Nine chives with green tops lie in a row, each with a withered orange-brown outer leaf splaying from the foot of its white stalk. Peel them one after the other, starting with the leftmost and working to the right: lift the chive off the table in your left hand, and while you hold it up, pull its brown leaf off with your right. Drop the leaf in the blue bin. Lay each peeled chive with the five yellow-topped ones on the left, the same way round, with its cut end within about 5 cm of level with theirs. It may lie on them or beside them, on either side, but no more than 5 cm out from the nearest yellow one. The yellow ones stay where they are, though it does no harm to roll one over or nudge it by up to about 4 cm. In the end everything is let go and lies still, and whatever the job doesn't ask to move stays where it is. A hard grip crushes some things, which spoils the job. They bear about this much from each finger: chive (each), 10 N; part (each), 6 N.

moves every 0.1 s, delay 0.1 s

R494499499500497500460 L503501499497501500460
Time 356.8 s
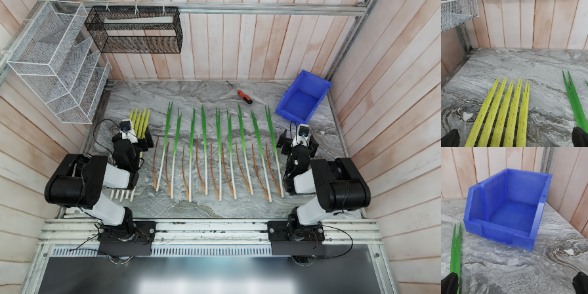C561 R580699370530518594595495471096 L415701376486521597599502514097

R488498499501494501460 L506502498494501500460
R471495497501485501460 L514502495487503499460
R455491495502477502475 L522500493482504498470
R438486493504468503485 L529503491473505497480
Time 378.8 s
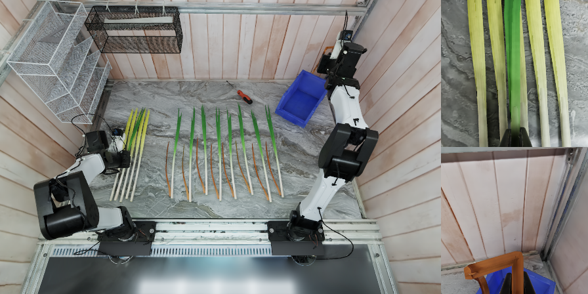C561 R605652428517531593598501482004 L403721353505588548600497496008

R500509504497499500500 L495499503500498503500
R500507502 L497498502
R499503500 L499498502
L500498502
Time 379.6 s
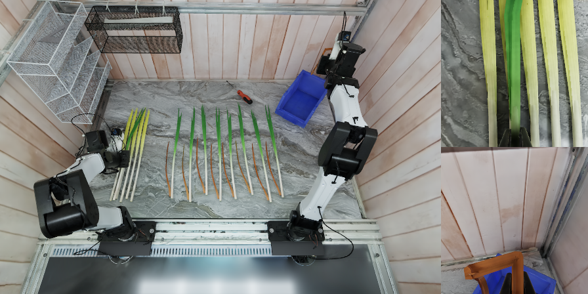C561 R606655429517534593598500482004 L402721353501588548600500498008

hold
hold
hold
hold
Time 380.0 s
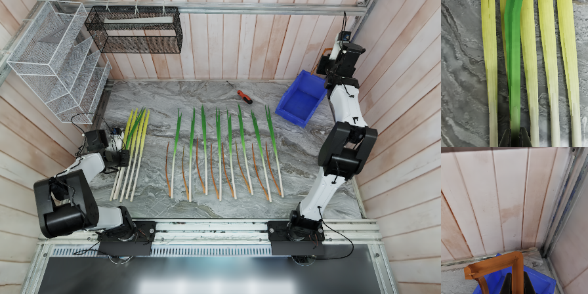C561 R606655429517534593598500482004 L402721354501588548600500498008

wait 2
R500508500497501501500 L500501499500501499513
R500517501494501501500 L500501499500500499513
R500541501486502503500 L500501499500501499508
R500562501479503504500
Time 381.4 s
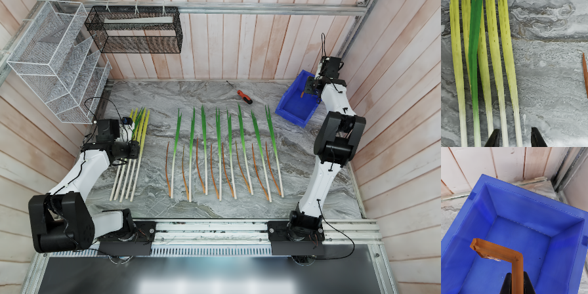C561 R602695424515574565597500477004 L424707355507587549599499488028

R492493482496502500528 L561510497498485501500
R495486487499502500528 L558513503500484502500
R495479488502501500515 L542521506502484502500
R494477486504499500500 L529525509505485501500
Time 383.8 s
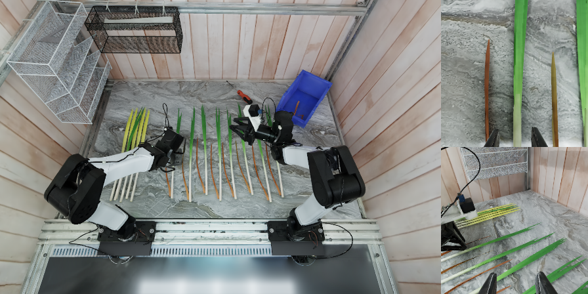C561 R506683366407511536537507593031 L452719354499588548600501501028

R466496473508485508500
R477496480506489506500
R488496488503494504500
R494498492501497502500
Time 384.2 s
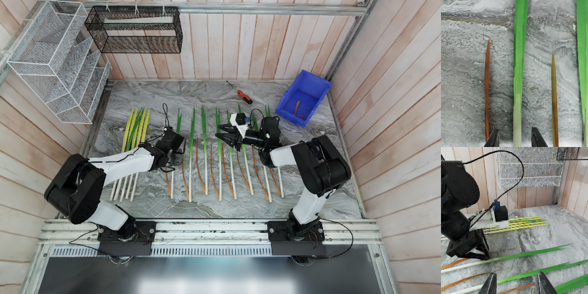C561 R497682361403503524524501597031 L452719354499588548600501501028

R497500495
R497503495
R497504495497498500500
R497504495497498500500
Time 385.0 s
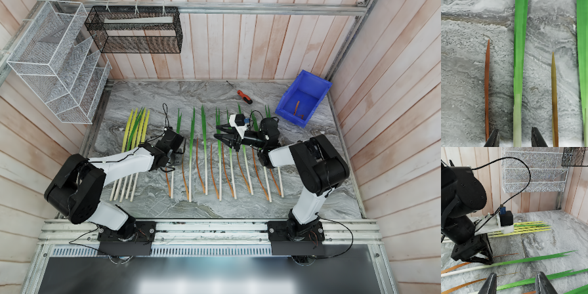C561 R496681359403501522522501597031 L452719354499588548600501501028

R500503500
hold
hold
hold
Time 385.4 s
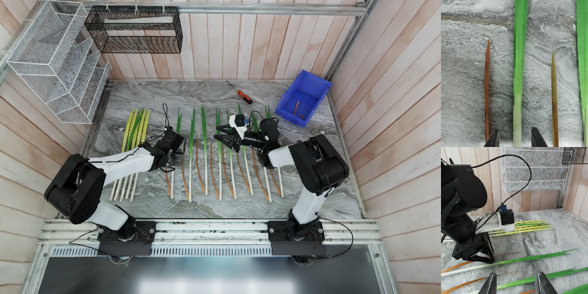C561 R496682359403502522522502597031 L452719354499588548600501501028

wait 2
L502504501
L503509502
L503515502
L502519502
L501516500
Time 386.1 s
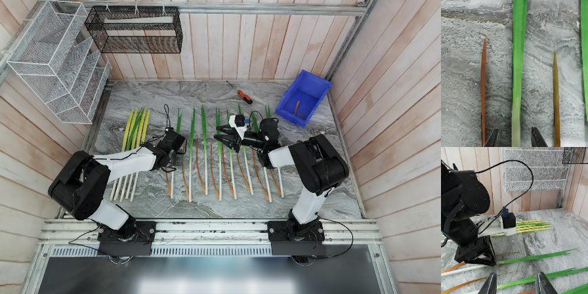C561 R496682359403502522522502597031 L453723355498588547600501501028

L500514498
L501507499
L501504499
L500504498
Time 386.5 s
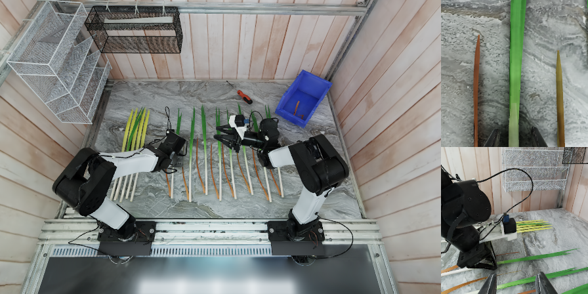C561 R496682359403502522522502597031 L453725355499588548600501501028

L499505497
L499505496
L499504496
L498504496
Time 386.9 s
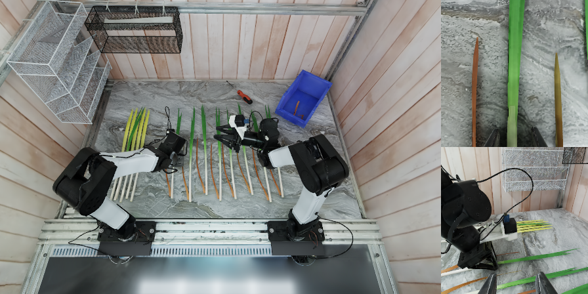C561 R496682359403502522522502597031 L453725356499587549600500501028

L498504495
L498504495
L498504495
L498504495
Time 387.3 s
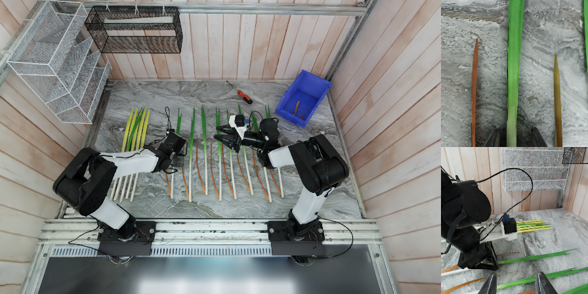C561 R496682359403502522522502597031 L453725356499587549600500501028

L498504495
L498504495
L498504495499500501480
L498504495498500501480
L498504495498500500491
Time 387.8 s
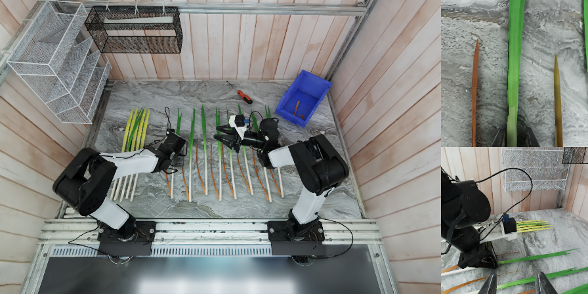C561 R496682359403502522522502597031 L453725356499586550600501502008

L500504495
L500504495
L500504495
L500499495497501499500
L500494495497502498500
L500481495496503495500
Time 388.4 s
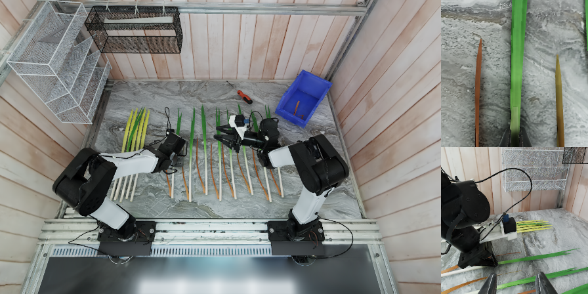C561 R496682359403502522522502597031 L453725356499587550600500501008

L500467495496504492500
L501444500497506488500
L505425506499508485500
L510412512498511479500
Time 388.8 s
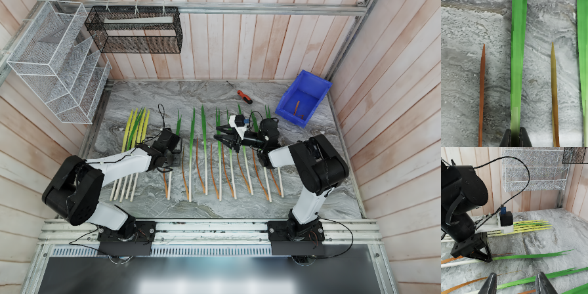C561 R496682359403502522522502597031 L452715354509589544600490499008

L511409511496514476500
R497500500 L514417511493517472500
R494500500500499500500 L519423510492520468500
R486500502500498500500 L524431513491523465500
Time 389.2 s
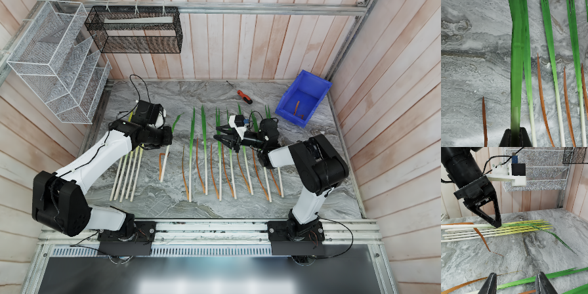C561 R495682359402502521521502598031 L454688362536584540593464491008

R480498504500497500500 L528436515491524463500
R469495508501496500500 L529436516492525462500
R462494510501496501500 L530433515493524460500
R462497511500496500500 L527436511495521463500
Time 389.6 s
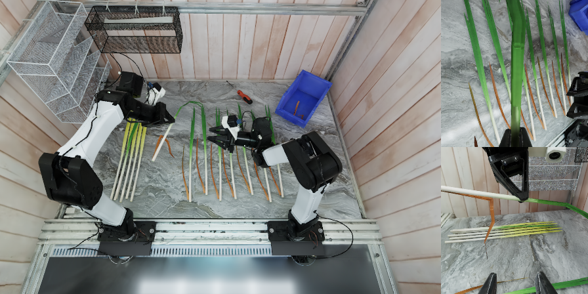C561 R487682359401501515515501599031 L461673371568570520573434482008

R466500510499497499500 L523441506496519467500
R476499510 L517453499497514474500
R483498509499500499500 L512460498499511479500
R491498508 L506471494500507486500
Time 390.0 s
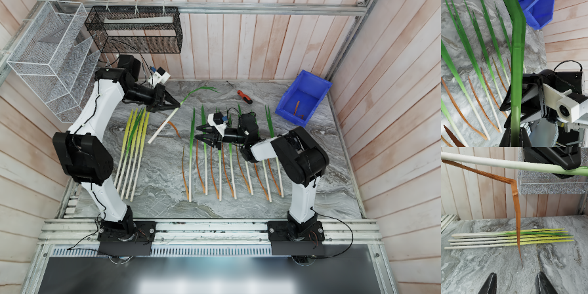C561 R477683360400502510510501600031 L466662375585552506552417479008

R496499508 L503476495502504490500
R498498507 L501481496503503493500
R498498507 L500482498504502494500
R499497507 L500483499504501495500
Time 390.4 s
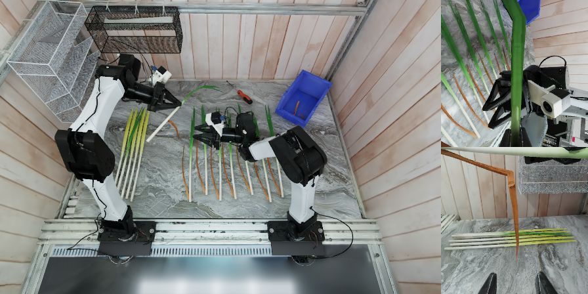C561 R477683360400502509509502600031 L467660374588548503547414480008

R499497507 L500483500504501495500
R499497506 L500485500504501496500
R500498504 L500487500504501497500
R500500503 L500493499
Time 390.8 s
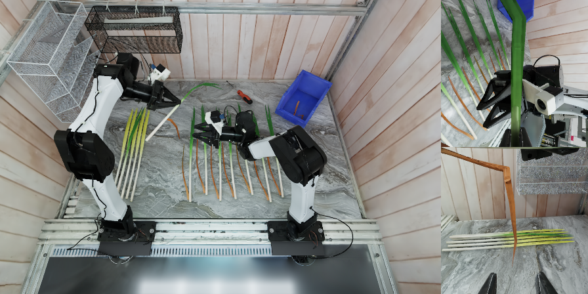C561 R476683361401502510511502599031 L467657374590544503544413477008

L500497499
hold
hold
hold
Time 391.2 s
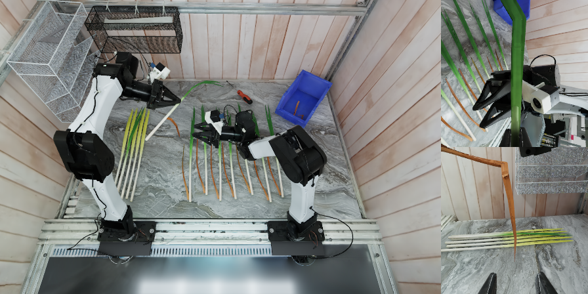C561 R476683362401502511511502599031 L467656374590544503543413476008

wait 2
R494499500
R487499500
R469498502
R454499500
R448500500
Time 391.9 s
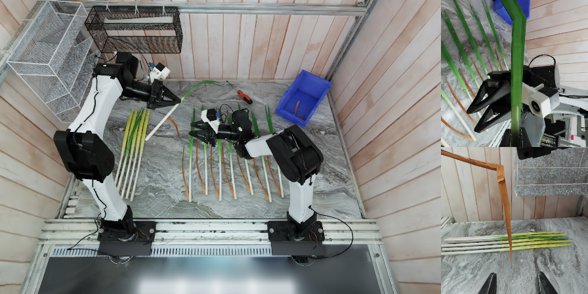C561 R468682363401501510510501599031 L467656374590544503543413476008

R451501501
R466502503498503499500
R477503504498503499500
R489503503498502499500
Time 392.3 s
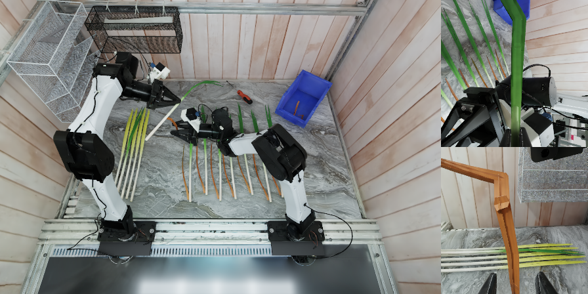C561 R455682363401502510510501600031 L467656374590543503543413476008

R495502502
R498500499
R498499498
R498499498
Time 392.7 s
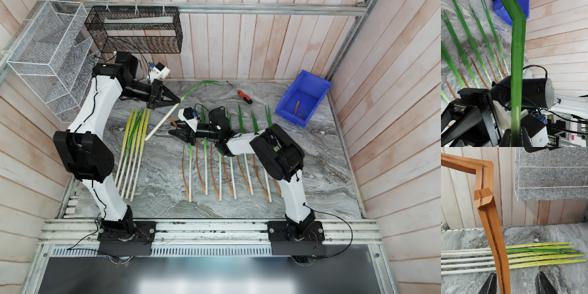C561 R454683364401503511511502599031 L467656374590543503543413476008

R498499498
R498498497
R498499498
R499498498
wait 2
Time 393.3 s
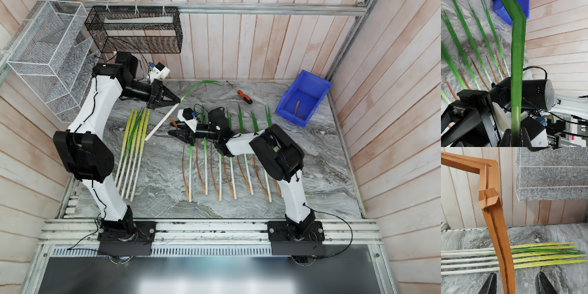C561 R453683364401503511511502599031 L467656374590543503543413476008

hold
R500499500500501500475
R500499500500500500475
R500499500500500500489
hold
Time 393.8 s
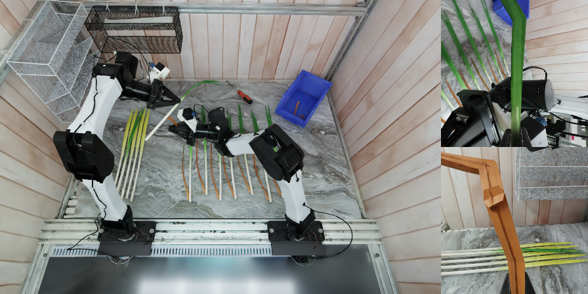C561 R453683364401503511511502599004 L467656374590543503543413476008

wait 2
R501499502500501500500
R503498504500503500500
R506497509500506500500
R509496514501510500500
R516493521500515500500 L498501498
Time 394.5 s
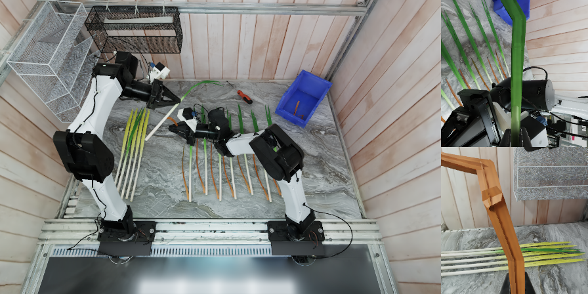C561 R453683365401503514514502599004 L467656374590544504543413476008

R522490526500520500500 L495500497
R531485531501525500500 L487501494499499502500
R537480536501530501500 L480502491499499503500
R548475541501534500500 L473505491501497508500
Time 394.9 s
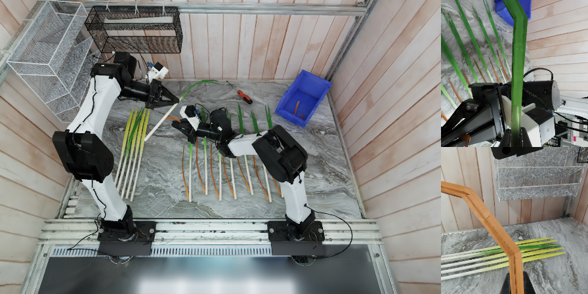C561 R459681371405504532532502595004 L464656374589545505545414477008

R555470541501537501500 L469506492503495513500
R567467541500537500500 L464510493505493519500
R577466542500536499500 L460514494506491524500
R585470542498533498500 L455519496506490528500
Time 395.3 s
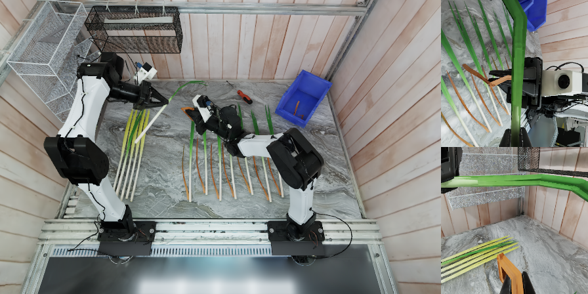C561 R475671383422504562562501578004 L454657373581557514558422476008

R589474540497530498500 L451522499506488531500
R588480536496526497500 L449524502506488532500
R586484532494524496500 L447524504507487533500
R585487529494522496500 L445524506508487534500
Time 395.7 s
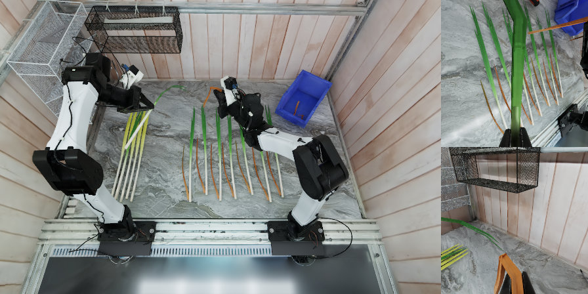C561 R503662396444506583583501556004 L440662372560576527580444480008

R584486528494520497500 L444524507509486535500
R583482528495519497500 L442525507509486535500
R582478529495519498500 L440526508510486535500
R581477527496518498500 L439532506510487532500
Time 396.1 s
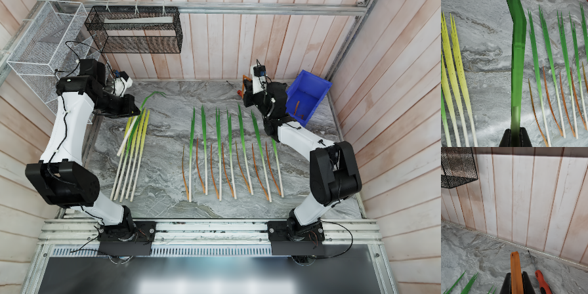C561 R531659406465515592593501536004 L425670370530588538595473488008

R581480526496517498500 L439537505510488531500
R582486526495517499500 L449546499508491523500
R581491527494516499500 L460551496508495515500
R579500530492515499500 L472553492507498510500
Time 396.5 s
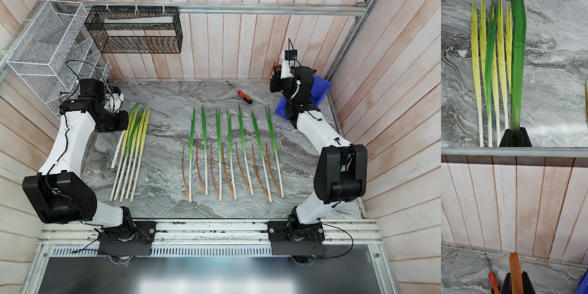C561 R560651415486517597599501514004 L411686365507590542600493497008

R578509531490515499500 L480553489508500507500
R575513529489514499500 L487549490508501506500
R572512527490513499500 L491546490508501505500
R563509523491512499500 L493539495508501504500
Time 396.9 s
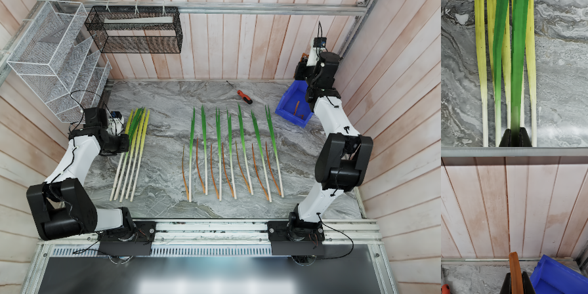C561 R586652425503526597600502496004 L408706355504591542600496498008

R557508520493510499500 L494535499508501504500
R545508515494508499500 L494528504508501503500
R539508512494507499500 L494523508508501503500
R528507508495506499500 L494516510507501503500
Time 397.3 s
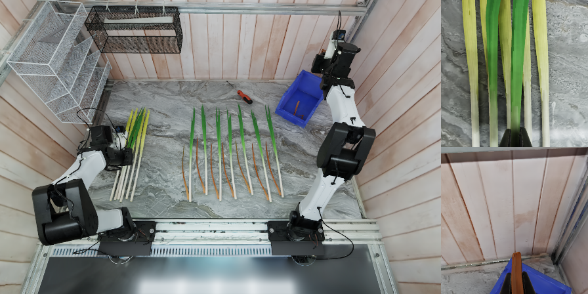C561 R602653431513531594599502486004 L407718351503590544600498498008

R521505506497504499500 L496512510505501502500
R513504502498502498500 L497508508503501502500
R509503502 L497506506
R508502501 L497506504
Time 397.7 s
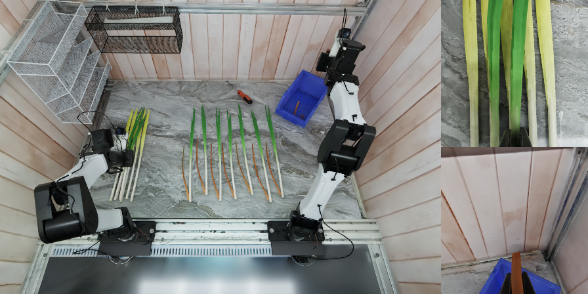C561 R605654432515534593599502483004 L407719353502588548600499498008

R507501502 L498507503
R507500502 L498507502
R507500502 L498508501
R507500501 L498506500
